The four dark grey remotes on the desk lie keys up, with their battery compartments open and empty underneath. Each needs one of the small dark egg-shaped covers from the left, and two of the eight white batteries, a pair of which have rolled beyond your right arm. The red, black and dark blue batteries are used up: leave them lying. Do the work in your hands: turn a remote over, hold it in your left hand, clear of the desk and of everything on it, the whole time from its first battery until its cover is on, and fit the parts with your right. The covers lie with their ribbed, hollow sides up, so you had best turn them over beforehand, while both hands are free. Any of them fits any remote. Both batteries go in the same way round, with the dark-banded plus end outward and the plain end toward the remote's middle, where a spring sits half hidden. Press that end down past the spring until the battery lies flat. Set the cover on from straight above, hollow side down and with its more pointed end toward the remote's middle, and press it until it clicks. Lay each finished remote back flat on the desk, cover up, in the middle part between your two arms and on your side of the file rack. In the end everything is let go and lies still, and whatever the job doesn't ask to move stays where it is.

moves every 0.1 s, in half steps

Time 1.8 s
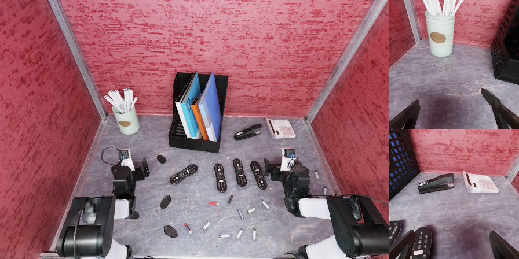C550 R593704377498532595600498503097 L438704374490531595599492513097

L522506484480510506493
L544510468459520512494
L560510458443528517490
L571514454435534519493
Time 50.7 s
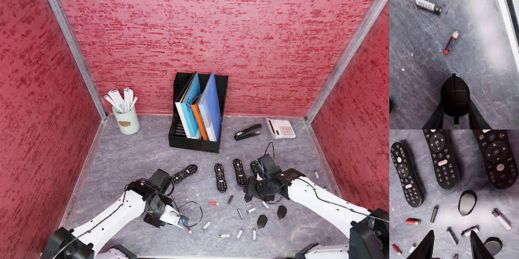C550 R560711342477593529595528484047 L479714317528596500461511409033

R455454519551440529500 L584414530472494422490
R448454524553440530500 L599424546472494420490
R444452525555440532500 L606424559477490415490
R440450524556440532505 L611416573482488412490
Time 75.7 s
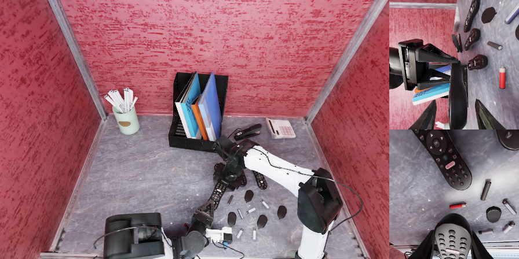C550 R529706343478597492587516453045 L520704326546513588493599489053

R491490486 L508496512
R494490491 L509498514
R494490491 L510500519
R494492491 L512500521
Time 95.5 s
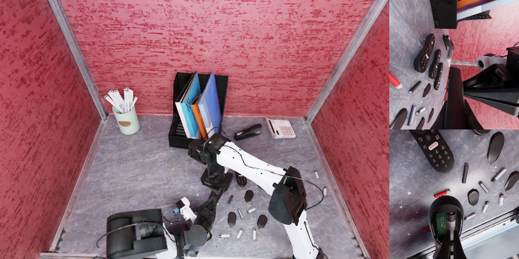C550 R526701336514598484588480458003 L523702330546512588504401511020

R495528497490500498500 L497520495498502508490
R495518497494500501500 L497510497
R495510497 L497502497
R495510497 L497502497
R495510497 L497502497
R495510497 L497502497
R495510497 L497502497
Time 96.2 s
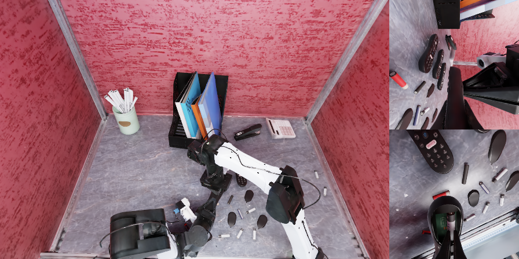C550 R526703336515597482588478458003 L522704330546513588506401512020

R495510497
R497508497
R498506498
L502496500
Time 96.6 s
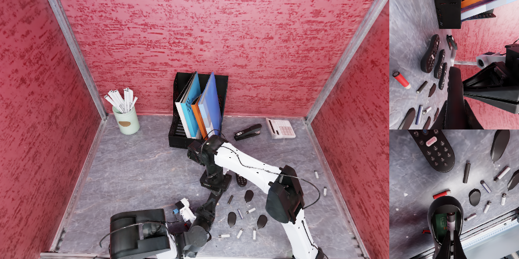C550 R526703335514597481588479458003 L522704329546514588507401512020

L502496500
L500496500
R500492502 L500498500
R500482502 L500500500
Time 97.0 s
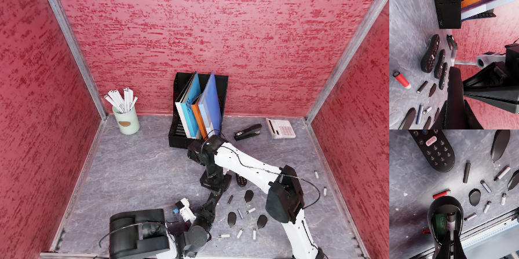C550 R526703335514597481588479458003 L522704329546514588507401512020

R501456504504500509500
R503430507510502521500
R503426507516504532500 L500504502
R503424505522504540500 L500508502
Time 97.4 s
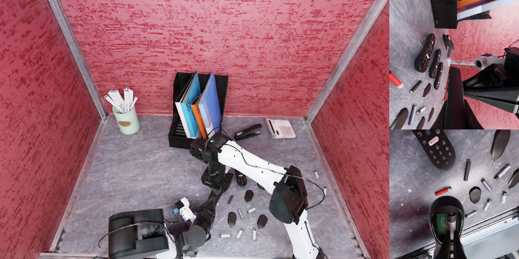C550 R526700336507598482589485457003 L522701330546510588501401510020

R536430473531496529500 L500518500498500508490
R570436441537488516500 L498530500495502515490
R595466420540484502505 L496536499494500517490
R600488417547480498505 L492538500494500519490
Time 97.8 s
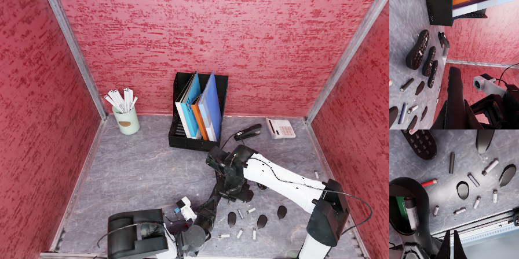C550 R537697323501600491592495460005 L523699329547507588498400509020

R591520438554480497509 L492542500494500519490
R586540453556482496507 L492542498494500519490
R575552467558484496510 L492538498494500517490
R565558473558488498507 L494534499495500515490
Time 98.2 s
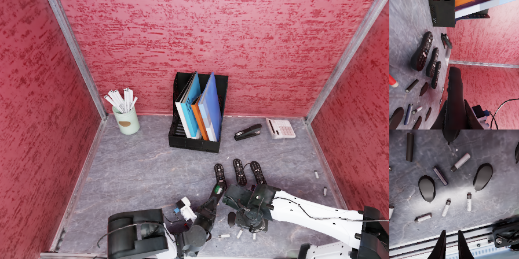C550 R554710307508599508596494474017 L523701330547510588502401510020

R548550488555492501511 L494526499497500512490
R535542501550496505507 L496518499498500508490
R515522515543500507500 L496510499
R506510518539502508500 L496504499
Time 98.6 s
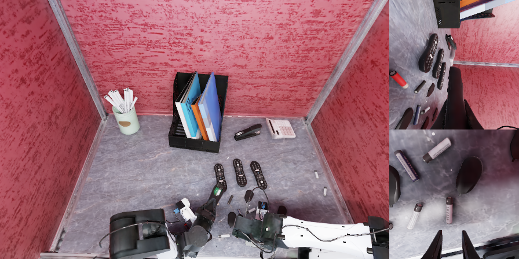C550 R563722301512597523598492481025 L522704329546513588506401512020

R497494522532504511500
R495486523529504510500
R493478525524506511500
R493474525520506510500 L502496500
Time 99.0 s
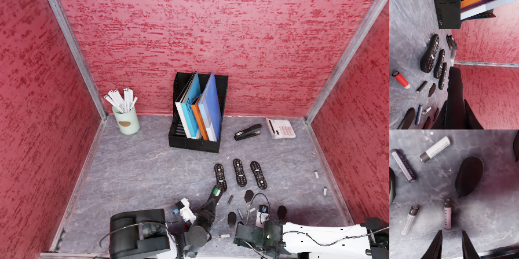C550 R563725301511595529598494481025 L522704329546514588507401512020

R493472523519506508500 L502496500
R495470522517504508500 L502496500
R495470522517504508500 L502494500
R495472522517504506500 L502494500
